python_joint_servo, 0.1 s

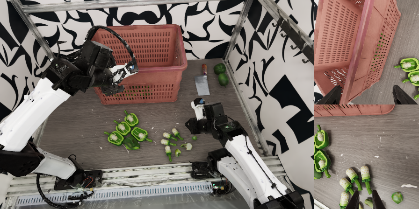R joints 14 34 28 -45 -18 13, 182 -208 127, 51 42 -75, 23 -91 -36, 19. L joints -43 83 101 -62 -16 45, 289 81 354, 66 -28 -70, -75 -24 -61, 74. Camera -186 -45 841, 57 -3 -82, -7 -100 -2
right.servo_j([0.239, 0.594, 0.485, -0.789, -0.308, 0.222])
right.gripper.move(0.019)
left.servo_j([-0.753, 1.449, 1.757, -1.082, -0.284, 0.777])
left.gripper.move(0.074)

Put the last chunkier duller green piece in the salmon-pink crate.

right.servo_j([-0.016, 0.826, 0.644, -0.843, -0.815, -0.197])
right.gripper.move(0.018)
left.servo_j([-0.827, 1.354, 1.582, -1.039, -0.357, 0.882])
